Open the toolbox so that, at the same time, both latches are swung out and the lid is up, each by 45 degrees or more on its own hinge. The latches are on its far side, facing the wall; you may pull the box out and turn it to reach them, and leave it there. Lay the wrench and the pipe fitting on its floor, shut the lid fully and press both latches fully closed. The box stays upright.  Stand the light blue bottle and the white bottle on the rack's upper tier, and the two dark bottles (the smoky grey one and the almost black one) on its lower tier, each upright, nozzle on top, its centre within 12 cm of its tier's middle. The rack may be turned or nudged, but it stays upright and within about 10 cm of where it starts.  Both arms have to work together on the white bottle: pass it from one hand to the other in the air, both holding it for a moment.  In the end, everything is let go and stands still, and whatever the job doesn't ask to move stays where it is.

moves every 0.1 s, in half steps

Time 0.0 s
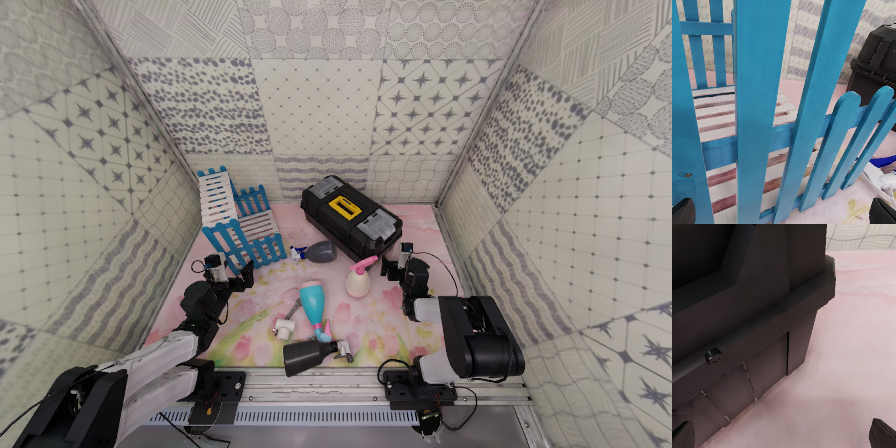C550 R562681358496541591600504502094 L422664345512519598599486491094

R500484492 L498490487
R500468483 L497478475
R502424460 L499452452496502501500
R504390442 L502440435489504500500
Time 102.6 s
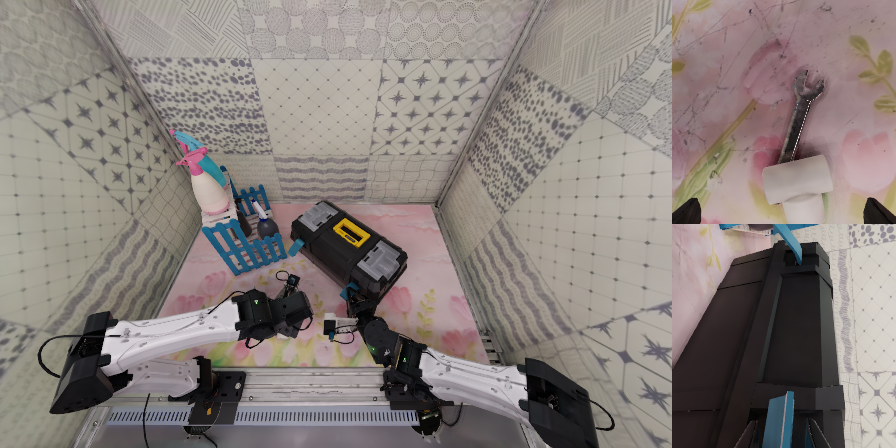C550 R515661317460520590507403524024 L464673302498589545593518469088

L474524415546450464500
L479520430543458458500
L483512461535464461500
L487504479529472467500
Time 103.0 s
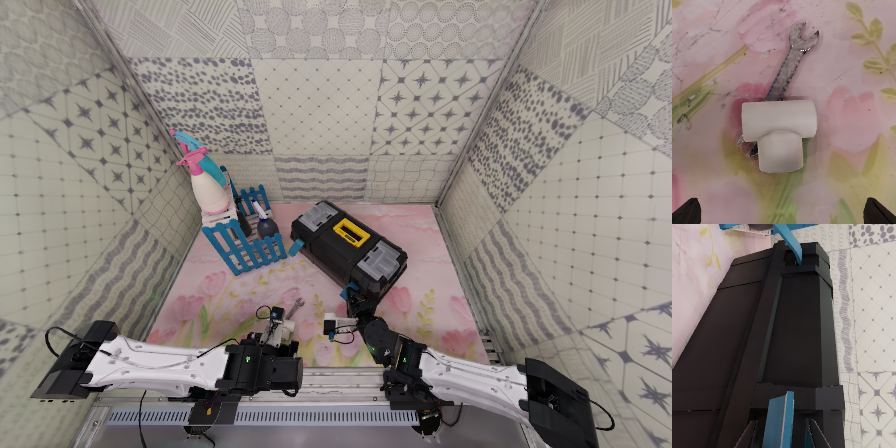C550 R515661317460520590507403524024 L463678288505583556598507481088

L490496502522478477500
L490494513518484487500
L492492517516490496500
L490494516514496500500
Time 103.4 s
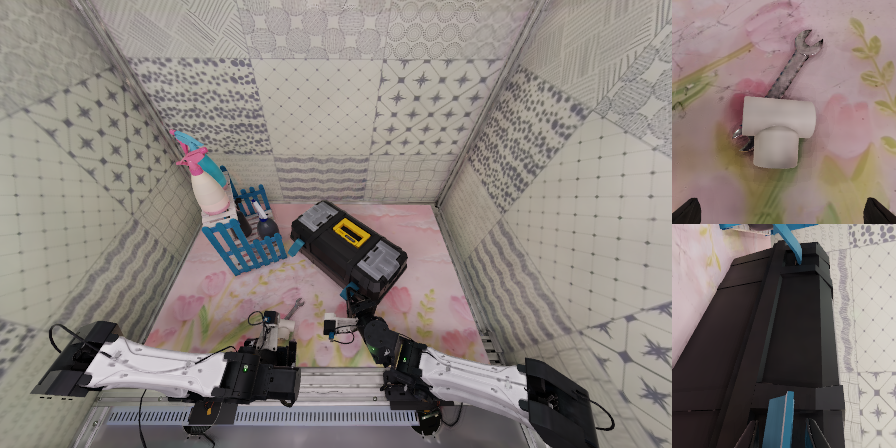C550 R515661317460520590507403524024 L463678287508579560600497492088

L489494514513498501500
L489494514513500504500
L490496513510500504500
L492496509507502504500
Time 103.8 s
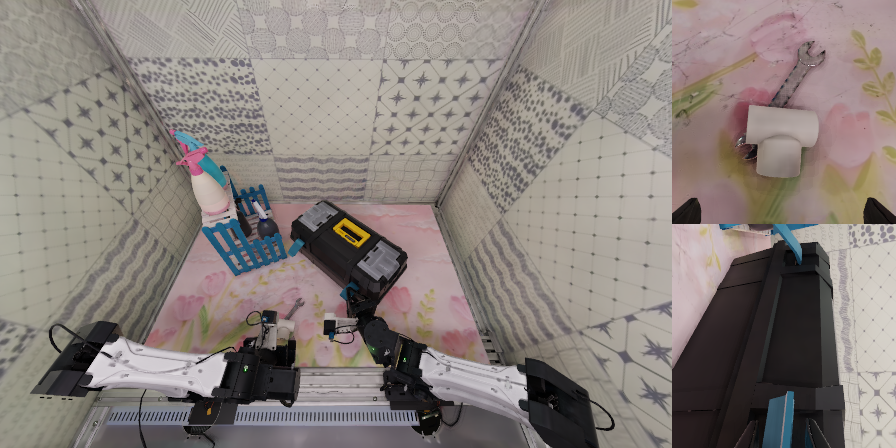C550 R515661317460520590507403524024 L462677288507577564600497492088

L493498504
L496500501
hold
hold
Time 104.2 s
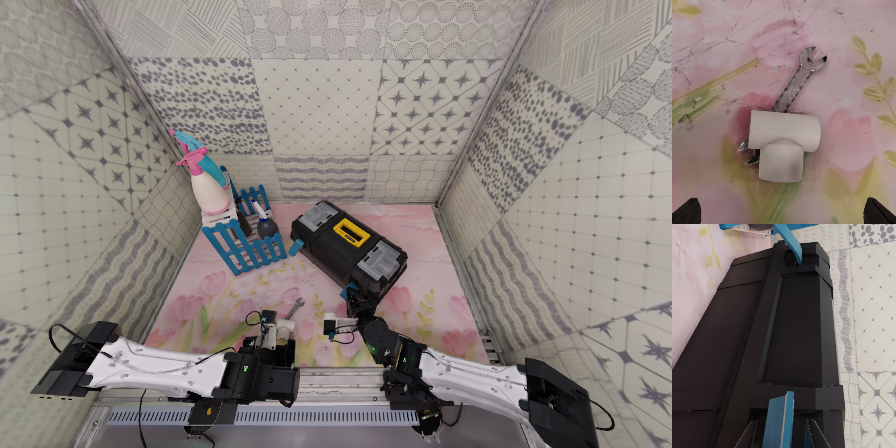C550 R515661317460520590507403524024 L462677289507576565600498492088

hold
hold
hold
hold
hold
